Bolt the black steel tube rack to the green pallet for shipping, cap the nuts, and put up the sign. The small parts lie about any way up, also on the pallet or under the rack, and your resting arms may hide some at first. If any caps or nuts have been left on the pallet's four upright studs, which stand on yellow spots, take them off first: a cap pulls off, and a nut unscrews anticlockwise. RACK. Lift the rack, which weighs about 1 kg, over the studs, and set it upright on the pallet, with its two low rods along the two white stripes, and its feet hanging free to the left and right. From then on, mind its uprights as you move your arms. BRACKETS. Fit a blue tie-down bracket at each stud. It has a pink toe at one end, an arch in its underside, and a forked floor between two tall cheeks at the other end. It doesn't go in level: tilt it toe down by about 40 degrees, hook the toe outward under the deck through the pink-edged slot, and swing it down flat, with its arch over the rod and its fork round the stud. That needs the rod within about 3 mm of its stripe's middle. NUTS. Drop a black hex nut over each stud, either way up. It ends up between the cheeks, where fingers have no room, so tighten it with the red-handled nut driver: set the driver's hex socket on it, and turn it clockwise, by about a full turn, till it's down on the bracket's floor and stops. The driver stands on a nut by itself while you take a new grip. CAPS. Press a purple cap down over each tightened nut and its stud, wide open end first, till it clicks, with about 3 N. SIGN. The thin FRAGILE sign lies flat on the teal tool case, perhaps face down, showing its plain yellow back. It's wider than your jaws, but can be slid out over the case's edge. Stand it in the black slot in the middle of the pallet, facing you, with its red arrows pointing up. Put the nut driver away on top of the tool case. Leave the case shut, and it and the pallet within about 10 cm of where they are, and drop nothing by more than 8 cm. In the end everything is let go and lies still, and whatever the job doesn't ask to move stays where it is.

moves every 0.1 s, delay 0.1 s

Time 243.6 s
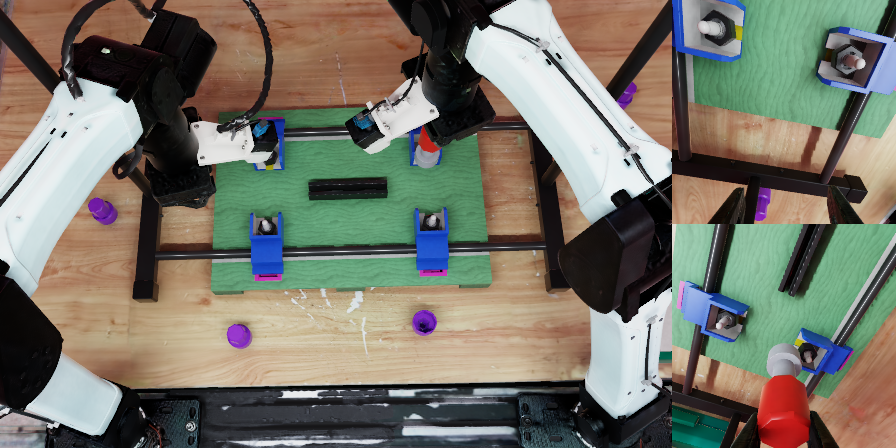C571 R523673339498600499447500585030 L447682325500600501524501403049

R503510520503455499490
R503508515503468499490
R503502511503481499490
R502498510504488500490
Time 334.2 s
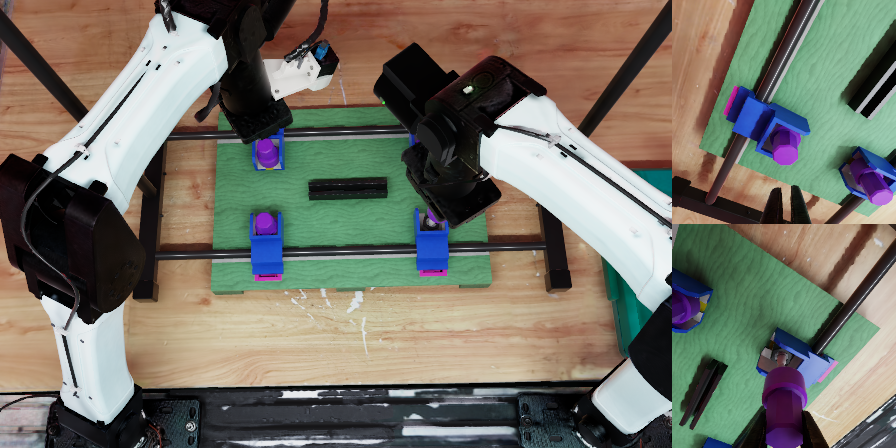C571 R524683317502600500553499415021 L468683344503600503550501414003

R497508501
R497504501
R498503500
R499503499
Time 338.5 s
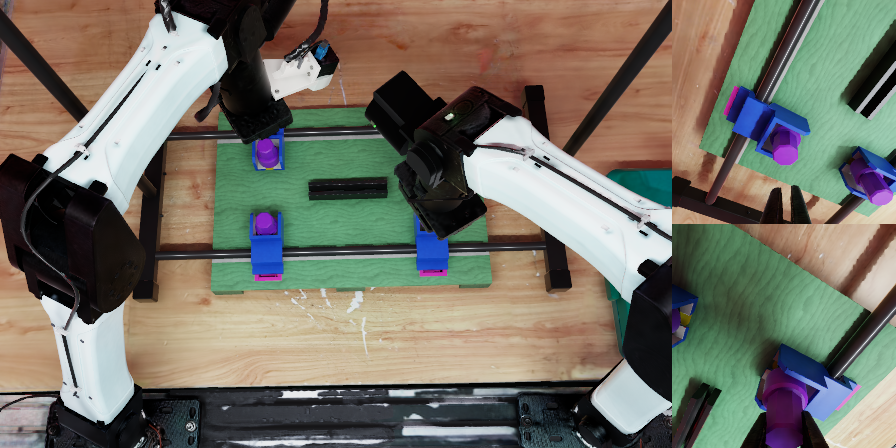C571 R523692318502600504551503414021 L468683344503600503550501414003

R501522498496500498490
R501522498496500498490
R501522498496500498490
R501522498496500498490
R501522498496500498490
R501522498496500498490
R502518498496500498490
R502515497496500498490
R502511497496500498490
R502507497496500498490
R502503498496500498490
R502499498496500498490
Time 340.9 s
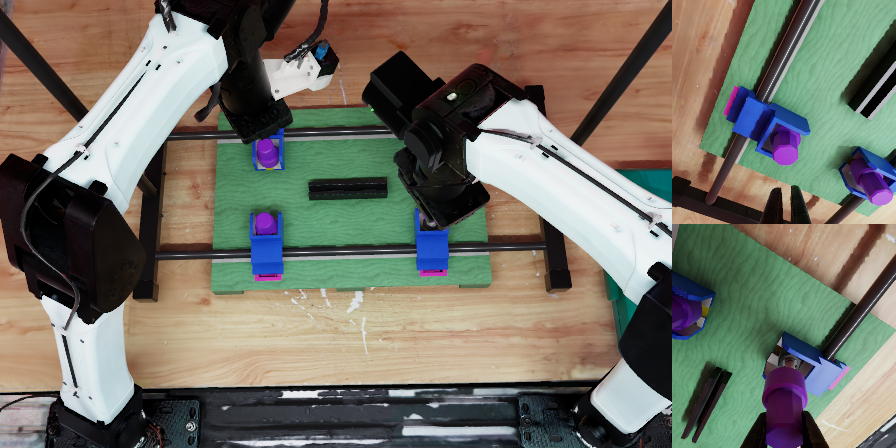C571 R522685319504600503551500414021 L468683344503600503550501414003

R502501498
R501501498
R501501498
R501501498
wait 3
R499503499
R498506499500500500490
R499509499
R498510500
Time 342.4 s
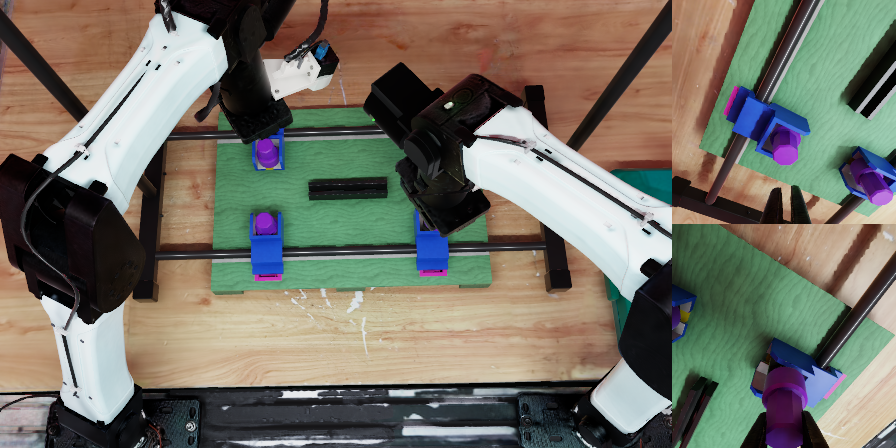C571 R523689318505600501551498414021 L468683344503600503550501414003

R497500502
R498500502
R498500502
hold
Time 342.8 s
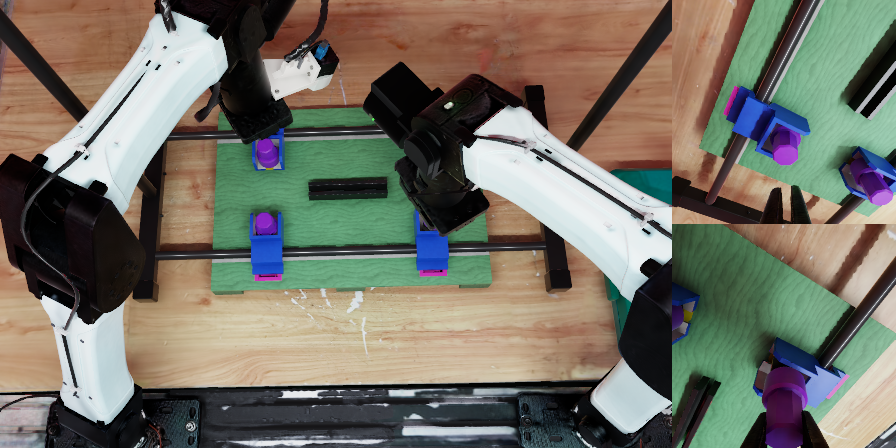C571 R523689318504600502551499414021 L468683344503600503550501414003

hold
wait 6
R500502500
R499505500
R499508500
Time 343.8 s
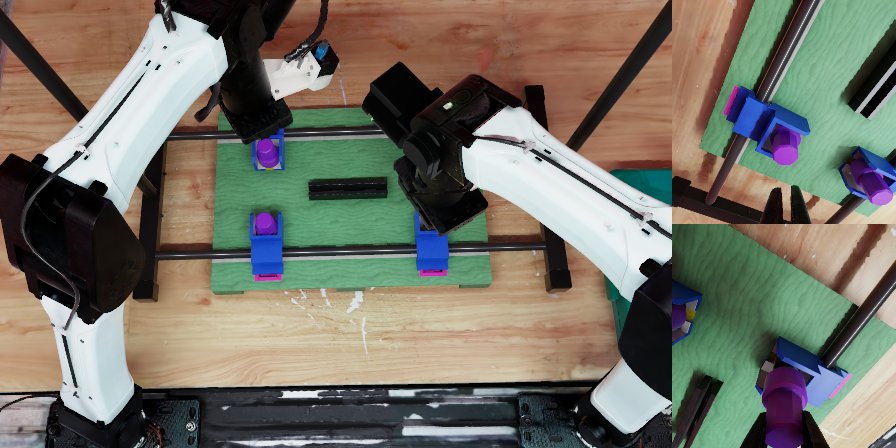C571 R522689318504600502550500414022 L468683344503600503550501414003

R500509500
R500509501
R500509501
R500510502
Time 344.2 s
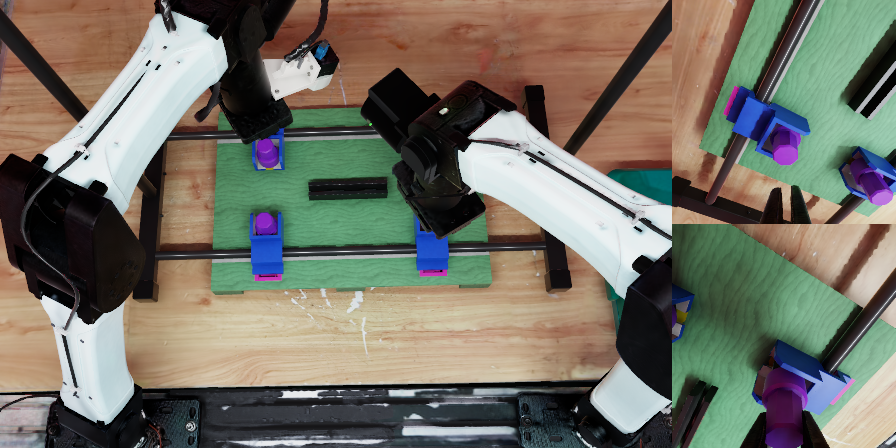C571 R522692318504600502550499414022 L468683344503600503550501414003

R500511501
R499511502
R499511502
R500513501
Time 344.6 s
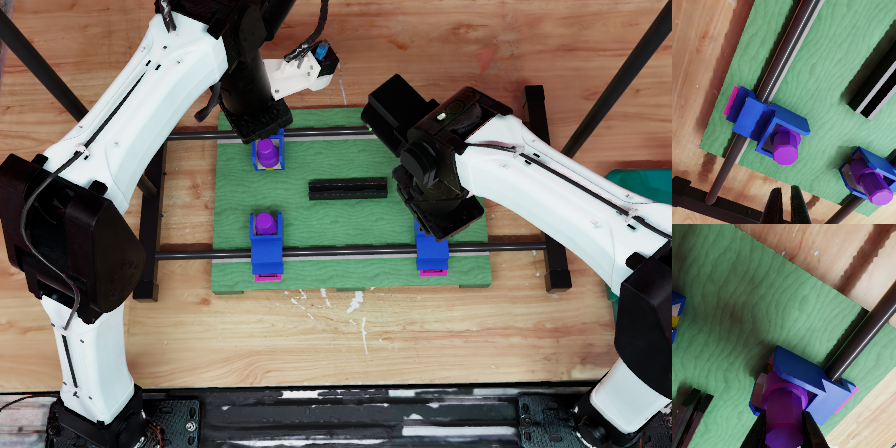C571 R523694318504600501550499414022 L468683344503600503550501414003

R500516501
R501516500
R500515500
R500515500
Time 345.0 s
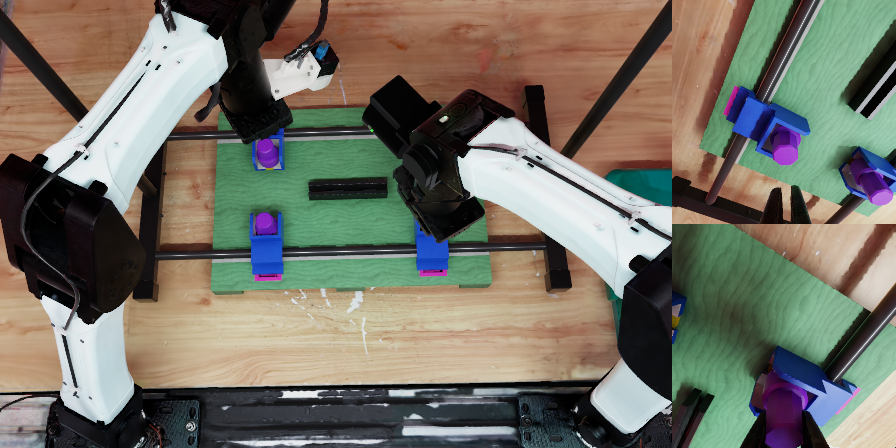C571 R523694318504600503550500414022 L468683344503600503550501414003

R501515500
R500515500
R500514500
R500514500
R500515500
R501507499499500499517
R501500498500500498517
R501489497500500498513
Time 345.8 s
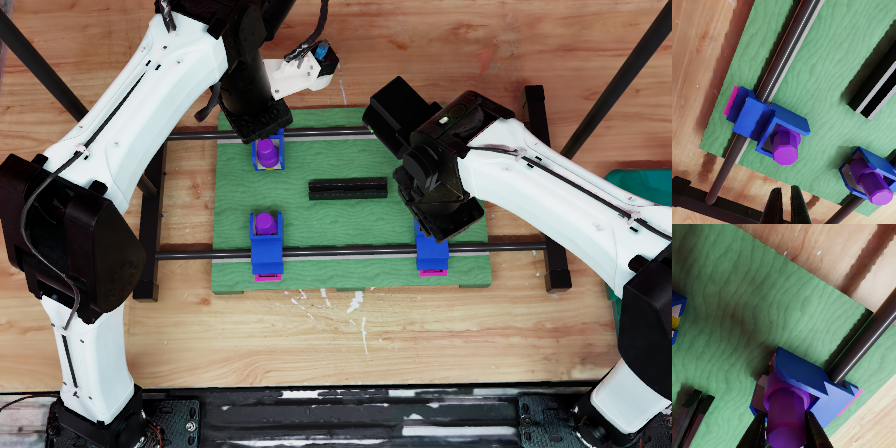C571 R522695318504600502550500414037 L468683344503600503550501414003

R502475496499500498500
R501465500501500499500
R499459503503500501500
R501470501502500500469
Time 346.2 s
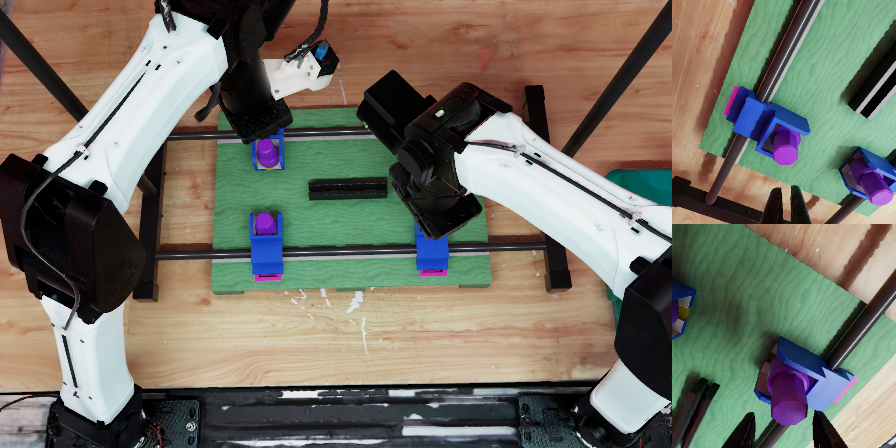C571 R521689319503600503550501414038 L468683344503600503550501414003

R504480498501500499469
R506487497500500499485
R505490497
R503490499
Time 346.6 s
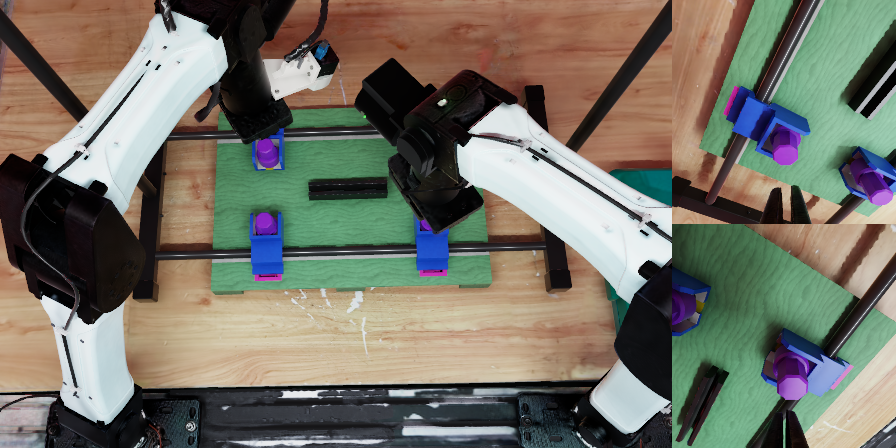C571 R521686318504600502551499414004 L468683344503600503550501414003

R502490500
R501491501
R501493501
R502503501500500502500
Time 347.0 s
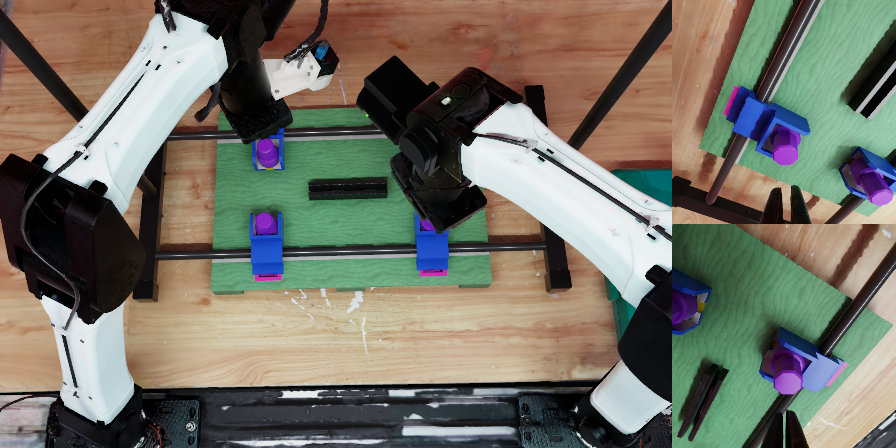C571 R522684318504600503551501414004 L468683344503600503550501414003

R502511502498500504500
R503518501497500504500
R503523501496500505500
R500523501497499504500
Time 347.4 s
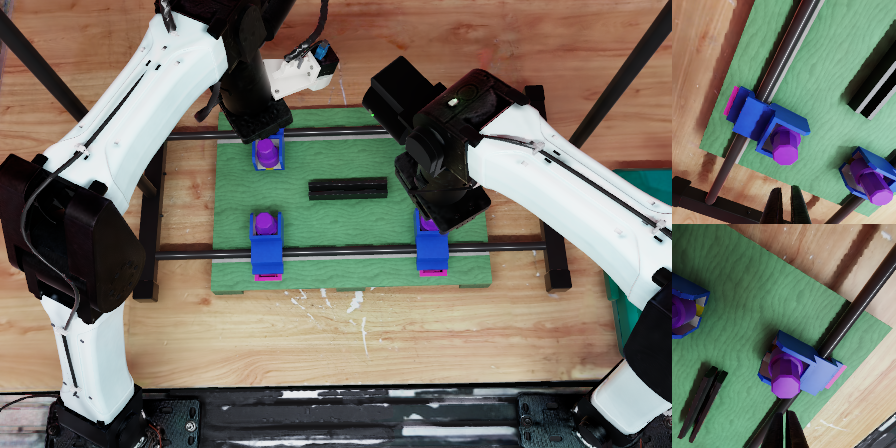C571 R523686318504600502550500413004 L468683344503600503550501414003

R497521501498499504500
R495520501499499504500
R496522501498499503500
R497522500498499503500
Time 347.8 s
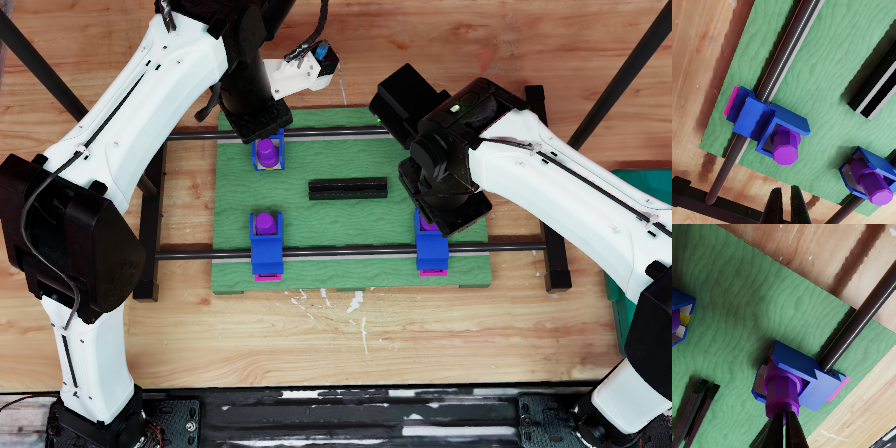C571 R524690318503600502550500413004 L468683344503600503550501414003

R497521500498499503500
R498519499498499502500
R498515499498499502500
R498514499497499502500
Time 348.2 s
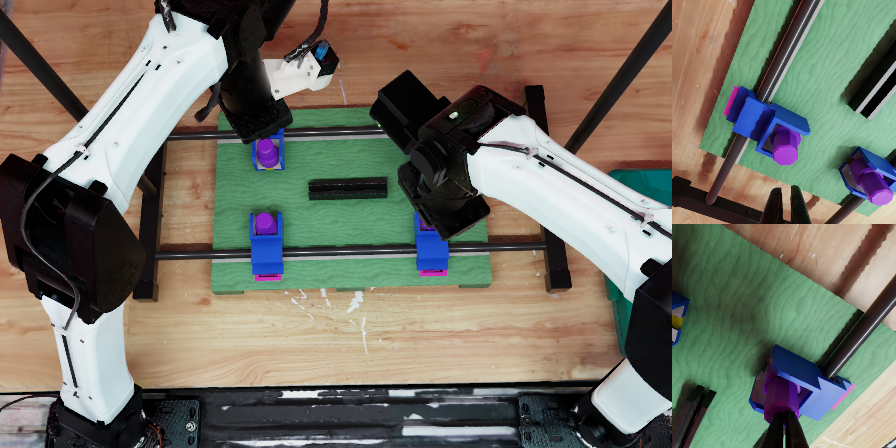C571 R523692318502600502550501413004 L468683344503600503550501414003

R498514500497499502500
R498514500497499502500
R498514500497499502500
R498514499
R498514499
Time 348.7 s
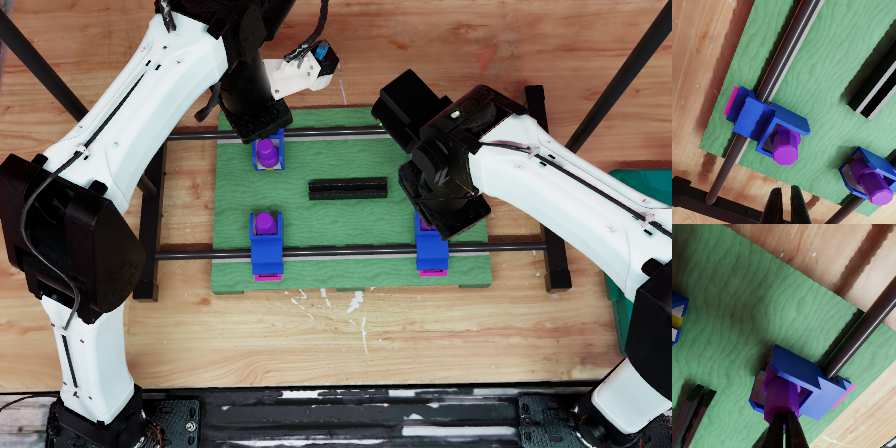C571 R523692318501600501550501413004 L468683344503600503550501414003

R499514498
R503498495497500498500
R508482491496500495500
R507470496496500496500
R506461503496500496500
R504468527496500497500
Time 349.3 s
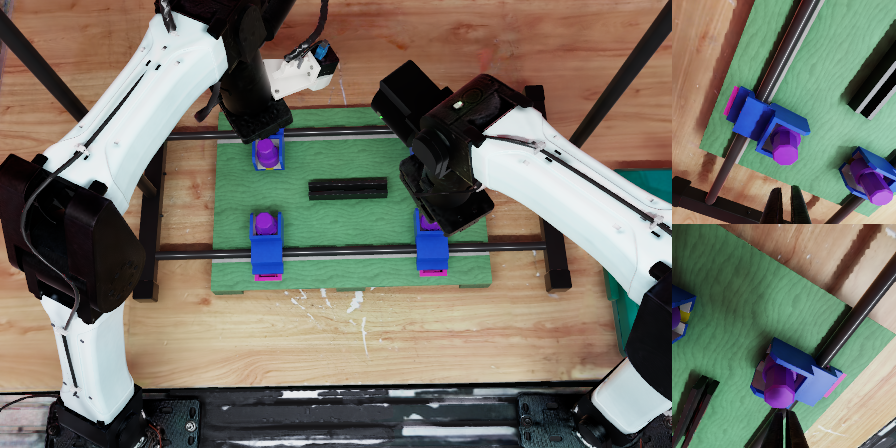C571 R523686318501600501550500413004 L468683344503600503550501414003

R504479546494500497500
R504498561495499497500
R503508564496498499500
R501519544497497500500
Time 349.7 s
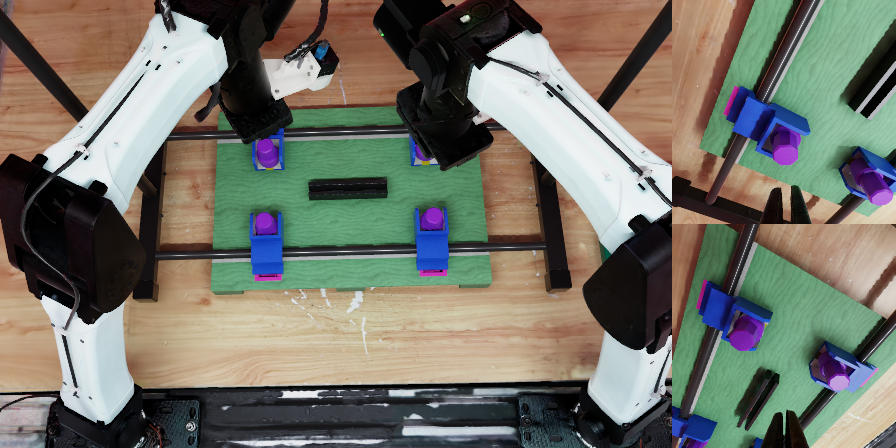C571 R522677336500600503548503412004 L468683344503600503550501414003

R499525528498497501500
R499531508496497500500
R498533504497497501500
R497534501496498500500
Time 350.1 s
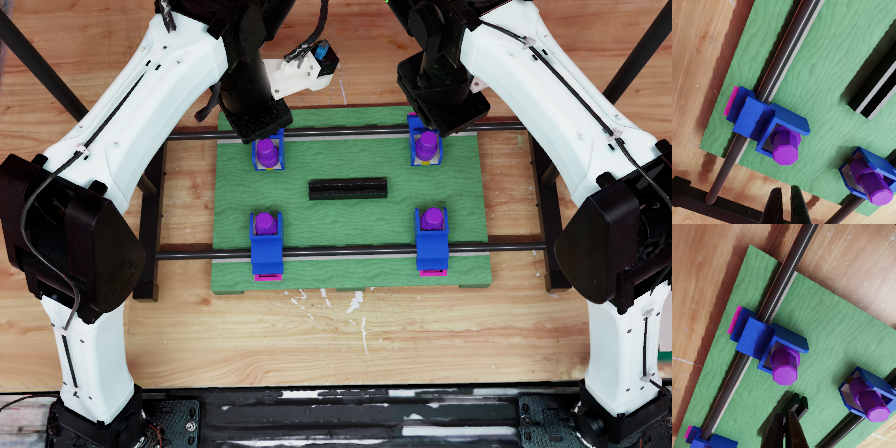C571 R523682345501600503549502413004 L468683344503600503550501414003

R497531501497498501500
R496526503
R497526503
R497524503
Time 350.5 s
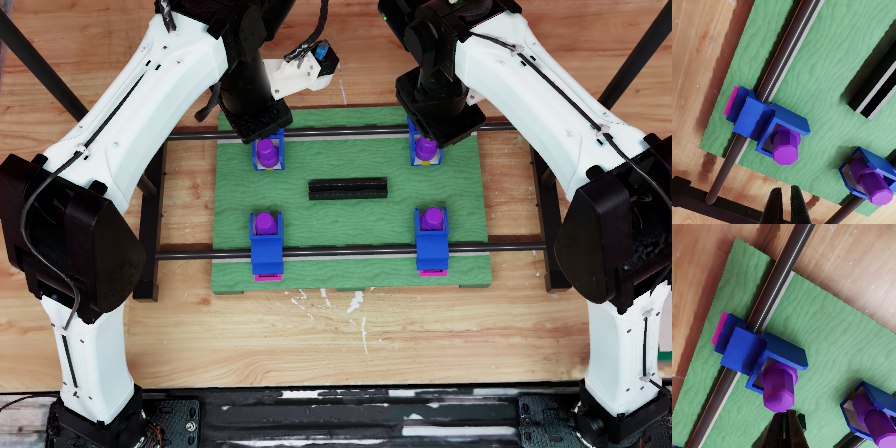C571 R523688345501600501550500413004 L468683344503600503550501414003

R497523503
R497522502
R498522501
R498518501
